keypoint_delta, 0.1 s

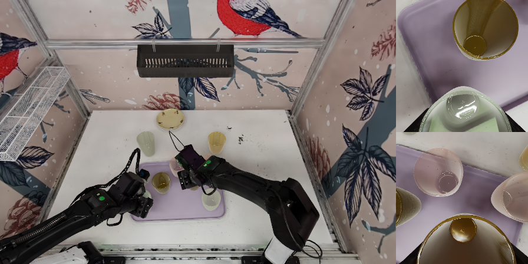R -19 769 408, -17 88 44, 94 1 35, 76. L -214 796 321, 19 89 42, 91 0 -41, 73. Camera 881, 0 77 64, 100 0 0

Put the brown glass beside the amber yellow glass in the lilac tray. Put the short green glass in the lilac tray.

R502517501530500512471498491 L497511499477497515527498492
